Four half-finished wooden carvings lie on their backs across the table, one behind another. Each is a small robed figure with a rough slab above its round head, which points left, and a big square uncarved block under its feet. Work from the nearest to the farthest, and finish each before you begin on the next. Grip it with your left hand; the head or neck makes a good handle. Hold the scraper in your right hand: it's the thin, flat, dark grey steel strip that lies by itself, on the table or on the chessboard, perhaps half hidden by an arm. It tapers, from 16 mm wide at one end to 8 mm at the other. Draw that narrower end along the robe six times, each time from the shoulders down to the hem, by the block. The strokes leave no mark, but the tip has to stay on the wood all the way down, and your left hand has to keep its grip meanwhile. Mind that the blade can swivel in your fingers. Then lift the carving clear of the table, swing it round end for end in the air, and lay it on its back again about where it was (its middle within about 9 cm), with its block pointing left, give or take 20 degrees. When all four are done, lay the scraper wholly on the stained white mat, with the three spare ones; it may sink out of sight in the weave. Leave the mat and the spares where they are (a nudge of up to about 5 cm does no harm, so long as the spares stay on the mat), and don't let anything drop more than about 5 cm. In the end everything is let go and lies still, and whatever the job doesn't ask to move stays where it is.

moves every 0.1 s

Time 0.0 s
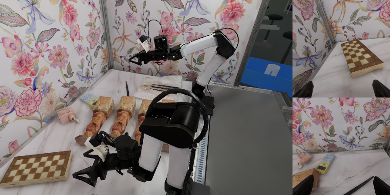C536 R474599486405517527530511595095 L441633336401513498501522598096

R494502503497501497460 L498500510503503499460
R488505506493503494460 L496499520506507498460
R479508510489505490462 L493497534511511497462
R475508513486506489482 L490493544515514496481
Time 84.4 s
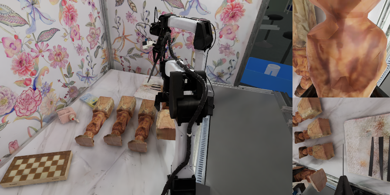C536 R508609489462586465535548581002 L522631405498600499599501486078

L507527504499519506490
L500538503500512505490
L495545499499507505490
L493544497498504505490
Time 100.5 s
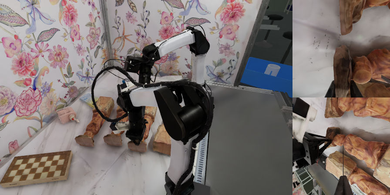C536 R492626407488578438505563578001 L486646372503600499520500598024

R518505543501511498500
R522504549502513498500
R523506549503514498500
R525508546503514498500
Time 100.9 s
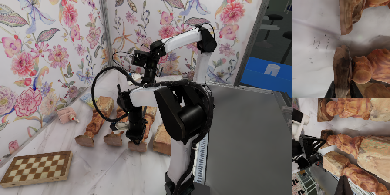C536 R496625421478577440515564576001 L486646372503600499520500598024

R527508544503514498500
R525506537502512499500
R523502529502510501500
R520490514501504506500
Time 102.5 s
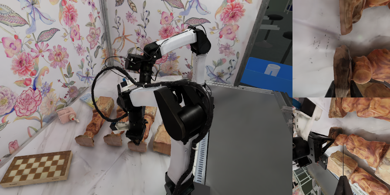C536 R492624406487578439503562578002 L486646372503600499520500598024

R500517513501503495500
R504513522501505496500
R511508533501508497500
R518505542501511498500
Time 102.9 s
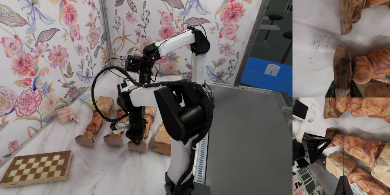C536 R492626410486577438508564577001 L486646372503600499520500598024

R523504548502513498500
R524506549503514498500
R524507546503514498500
R526508544503514498500
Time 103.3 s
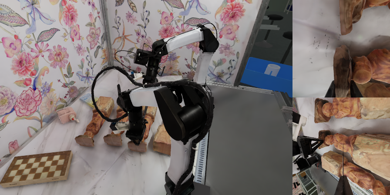C536 R498625424476577441518563575001 L486646372503600499520500598024

R525506536502512499500
R523502529501510501500
R520490514501504506500
R518480504502501510500
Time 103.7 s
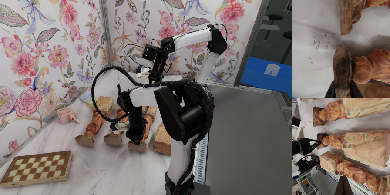C536 R503622432467576444522564574001 L486646372503600499520500598024

R505484487502494507500
R493492475501490502500
R485501470501488497500
R481506468501489497500
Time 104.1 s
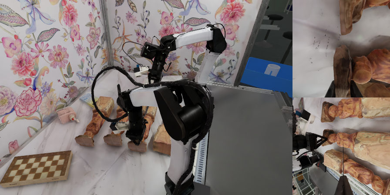C536 R501618424471575441512564576001 L486646372503600499520500598024

R482505468501489498500
R483504469501490498500
R485503477500493499500
R488505482500494499500
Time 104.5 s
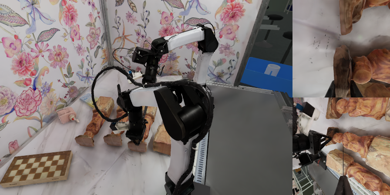C536 R496620414479577439506563577002 L486646372503600499520500598024

R492506485500495499500
R492506485500495499500
R493506487500496499500
R494505490500497500500
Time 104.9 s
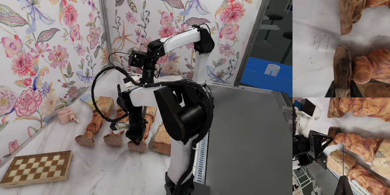C536 R494622409483577439504562578002 L486646372503600499521500598024

R494504492500497500500
R494504492
R494504492500497500500
R495505492
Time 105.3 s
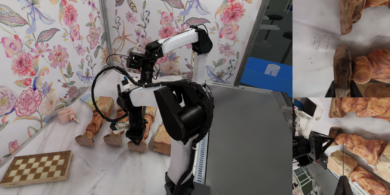C536 R493623407485578439502562578002 L486646372503600499521500598024

R495503494
R497503496
R497502498
R498502499
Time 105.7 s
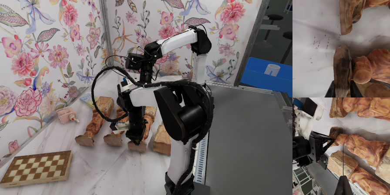C536 R493623406486578439502562578002 L486646372503600499521500598024

R498502499
R498502499
R498502499
R498502500
hold
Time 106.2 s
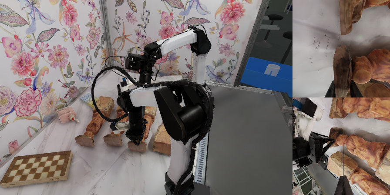C536 R492624405486578439502562578002 L486646372503600499521500598024

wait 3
R499508503500500497500
R498516505501500494500
R501516514501502494500
R506511521501505494500
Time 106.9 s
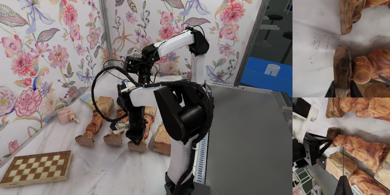C536 R491627406488578438503563578001 L486646372503600499521500598024

R514505534501508496500
R522504543502511496500
R527503548503513497500
R528504549504514497500
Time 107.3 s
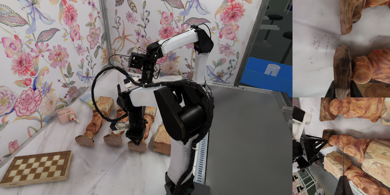C536 R494626417481576438511564576001 L486646372503600499521500598024

R528506547503514497500
R529507545503515497500
R528504538503513498500
R526500529503510499500
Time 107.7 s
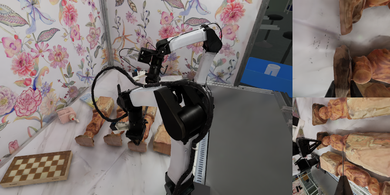C536 R500625429472576441521565573001 L486646372503600499521500598024

R522487514502505505500
R520479505502501509500
R509483487502495506500
R496490474501490501500
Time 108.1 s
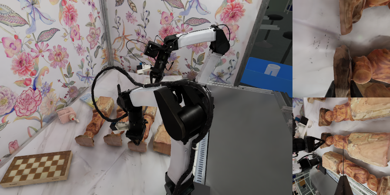C536 R503618430465574442515565574001 L486646372503600499521500598024

R489499470501489497500
R483503468501489496500
R484504468501490497500
R483503465501489497500
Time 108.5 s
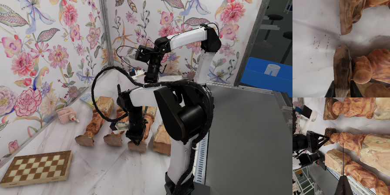C536 R498620418477576439507564576001 L486646372503600499521500598024

R483506464501490497500
R483510465502490497500
R487511471502492497500
R491515486502496495500
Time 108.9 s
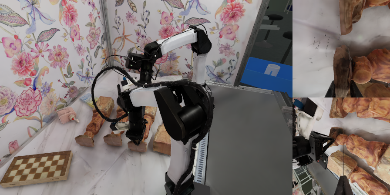C536 R492623406487577438501563578002 L486646372503600499521500598024

R496519500502500494500
R502515514502504494500
R507510522502506495500
R514506534501509496500
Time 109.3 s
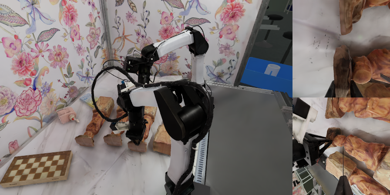C536 R491627407488577437504564577001 L486646372503600499521500598024

R521503544502512497500
R525502549503514497500
R527504550504514497500
R527506547504515497500
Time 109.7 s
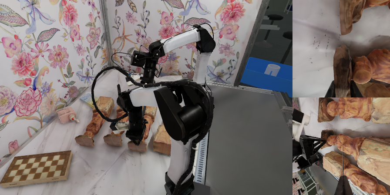C536 R495625421479576439514564575001 L486646372503600499521500598024

R529507545503515497500
R528504537503513498500
R526500529502511499500
R522487514502505505500
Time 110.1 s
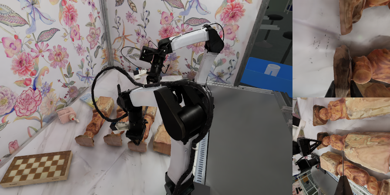C536 R501624431470576442521565573001 L486646372503600499521500598024

R520478505503502509500
R508482487502495506500
R496491475501491501500
R489500470501489496500
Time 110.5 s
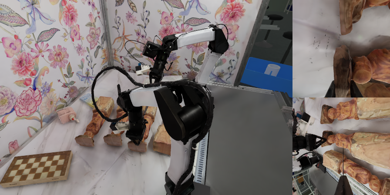C536 R502618426468574441512565575001 L486646372503600499521500598024

R484504468501489495500
R484503467501490496500
R484503465501489497500
R484507465501490497500
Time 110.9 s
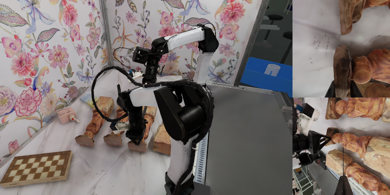C536 R496620414479576438505564577001 L486646372503600499521500598024

R484510466501491496500
R487511471501492496500
R491514485502496495500
R497518499502500494500
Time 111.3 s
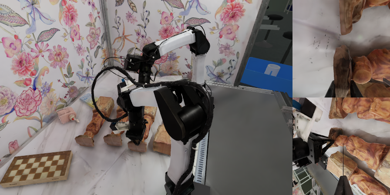C536 R491625405488577438501563578002 L486646372503600499521500598024

R504515513502504494500
R508511522502506495500
R515507533501509496500
R520503543502512496500
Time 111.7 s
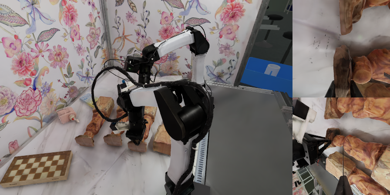C536 R492627409487576437506564576001 L486646372503600499521500598024

R525502550503514497500
R527504550504515496500
R529505547503515496500
R530506544503515497500
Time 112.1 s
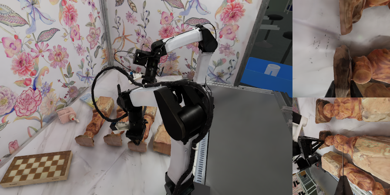C536 R497626424476577440517564575001 L486646372503600499521500598024

R528504537503513498500
R526500529502510499500
R521487514502505505500
R520479505502502509500
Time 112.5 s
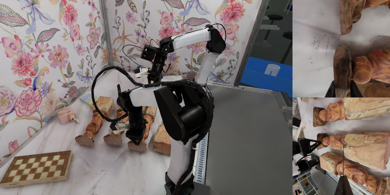C536 R502622432467575443521564574001 L486646372503600499521500598024

R509482487502495506500
R497490474501490501500
R489500469501489496500
R491490487501494496500 L500495500498500501490
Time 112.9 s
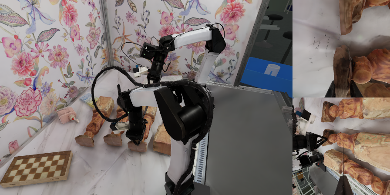C536 R501619424471575440511564576001 L486646372503600499521500598024

R499475505 L500489501496500501490
R502470525502502500500 L499485494494500502490
R501477538503504498500 L498482487493500502490
R504491538503504495500 L498483483494501502490
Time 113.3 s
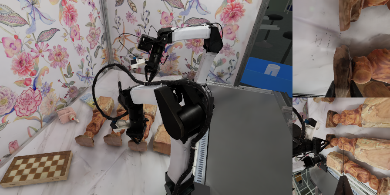C536 R497609431467575443512563577002 L486644372503600496520504598024

R504500538503503493500 L495484472495502502490
R504502538503502494500 L493485460495502501490
R502501541503503495500 L491486452495502501490
R500500542503503496500 L488487450496503501490
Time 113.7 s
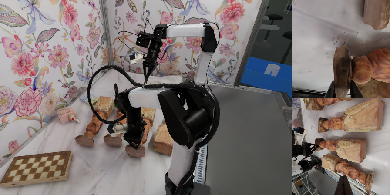C536 R494609446467579448519560578002 L484642361503600491518508598024

R500500542504503496500 L486490454498504501490
R500500541504503495500 L484491457499505502490
R501501542504504495500 L483492461500505502490
R501501542504504495500 L482491465500506503490
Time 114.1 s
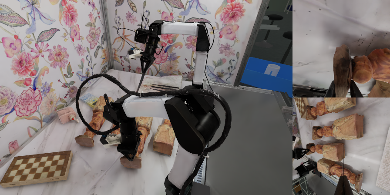C536 R491609459465581453524557579002 L480642349504599490518509598024

R502501542504504495500 L481491468501506503490
R501501542504504494500 L480492470501507503490
R501501542504504494500 L479492470501507504490
R502501541503504494500 L479492471502506505490
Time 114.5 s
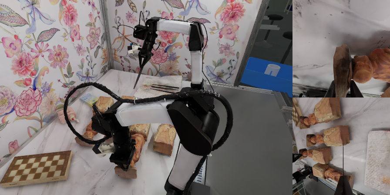C536 R487609474464583459529552580002 L476642339506599489520509598024

R502502541503504494500 L477492469502506505490
R503502542503505494500 L474491466502507506490
R505502529502503494500 L476491476502507507490
R508503514500502494500 L474492479502507508490
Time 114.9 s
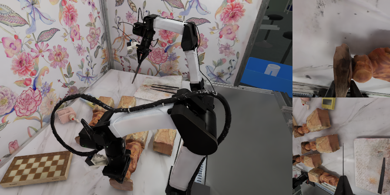C536 R485609487463586464534549580002 L473642328509599489521509597024

R511502501499500495500 L473493482503507508490
R511502498498500495500 L473493486503507509490
R509501498499500496500 L474496491504506509490
R508501498499500496500 L474498495505506509490
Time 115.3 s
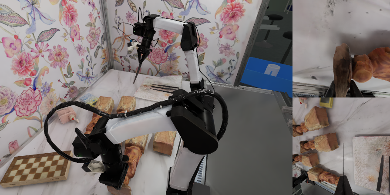C536 R486609487465586464535548580002 L472643323510599490522507597024

R506501499499500497500 L474502496506506509490
R504500500 L475504498508505509490
R502500500 L476504500508505510490
L476503501507505510490
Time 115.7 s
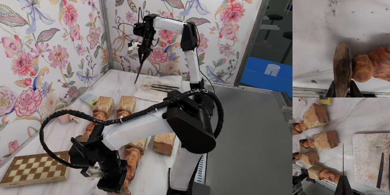C536 R487609486467587463536548580002 L471645321512599494523503597024

L479500503506505511490
L482499504505504511490
L486499505504504510490
L488499506504503510490
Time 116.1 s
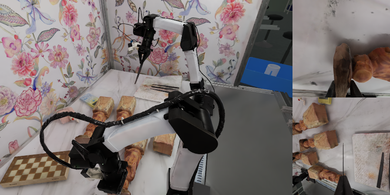C536 R487609486467587463536548580002 L472646321511599495523502597024

L489499506504503509490
L488498506504504509490
L486498506504504509490
L486498506504504508490
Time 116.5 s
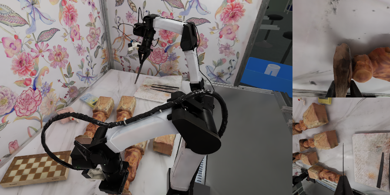C536 R487609486467587463536548580002 L472646321510599496522502598024

L485498507504504508490
L485498507504504508490
L485498507504504508490
L485498506504504508490
L486498506503504508490
L488498506503503506490
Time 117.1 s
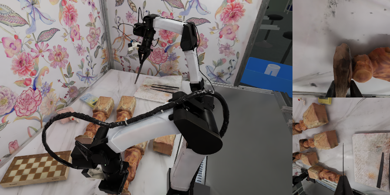C536 R487609486467587463536548580002 L472646321508600497524502597024

L490498505503502505490
L492498504502501504490
L493498504502500503490
L494498503502499503490
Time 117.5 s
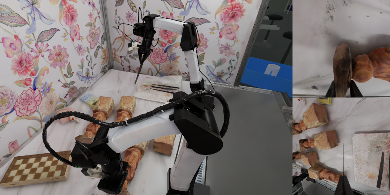C536 R487609486467587463536548580002 L471646321506600497527501596024

L495498503501499502490
L495498503501498502490
L496498502
L496498502
L496498502
L496498502
L496498502
L496498502
L496499501
L496499501
L496499500
L496499500
L497499500
L496499500
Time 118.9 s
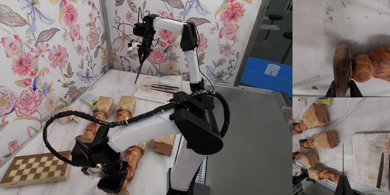C536 R487609486467587463536548580002 L471646322505600497527501596024

L496499500
L496499500
L496496500501499502540
L496493500501499502540
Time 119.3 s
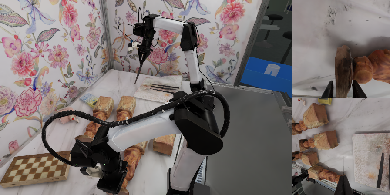C536 R487609486467587463536548580002 L468645322501600498524502597046

L500484500500498500540
L515480499500499494535
L524476499500496490529
L530473500499493488513
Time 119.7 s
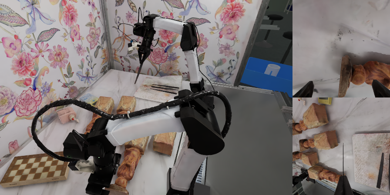C536 R487609486467587463536548580002 L462637322492600499513502599095

L535479504500489487500
L538486508500487486500
L540496511500484485500
L539502513499481485500
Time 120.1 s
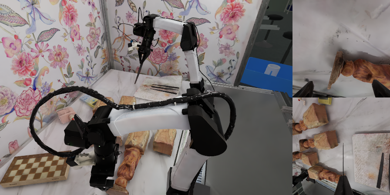C536 R487609486467587463536548580002 L463631327492600500495499600095

L537504514499479486500
L535504514499478487500
L534504512499477487500
L533504511498476488500
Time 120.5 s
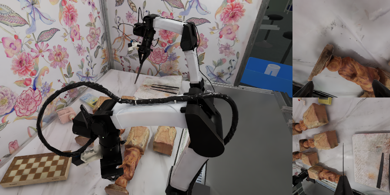C536 R487609486467587463536548580002 L466631334494600502470496595095

L533505510498476488500
L532506510497477488500
L531509509497477488500
L530512508497477488500
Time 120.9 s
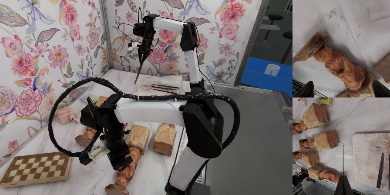C536 R487609486467587463536548580002 L470631342494600505442493581095

L529515508496476489500
L530518507496476488500
L531519506495476487500
L531520503494476486500
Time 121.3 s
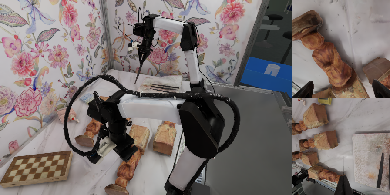C536 R487609486467587463536548580002 L471632349493599508424489564095

L531520502493477486500
L531519500493479487500
L529517495492485487500
L528516492492487488500
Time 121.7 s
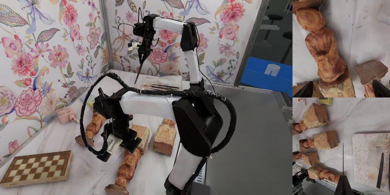C536 R487609486467587463536548580002 L473634355493599509411490544095

L528516489491490487500
L528515489491492488500
L528515488491494488500
L527514488491494488500
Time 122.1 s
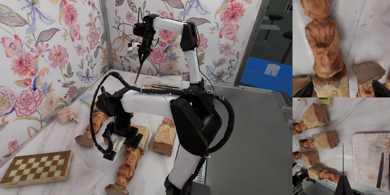C536 R487609486467587463536548580002 L474634358492599510405490530095

L526514487490495488500
L526515486490496488500
L525513484490500488500
L523511482490503489500
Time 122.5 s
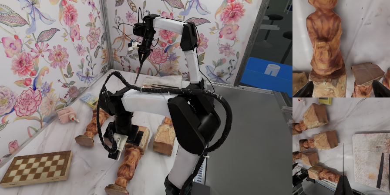C536 R487609486467587463536548580002 L475635360493599510403491521095

L523511480490505489500
L523511480490506489500
L523510480490507490500
L523510480490508489500
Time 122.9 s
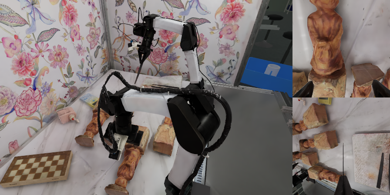C536 R487609486467587463536548580002 L475635360493599510402492520095

L523510481490507490500
L521509482491507490500
L518507485493505492500
L512504489495503495500
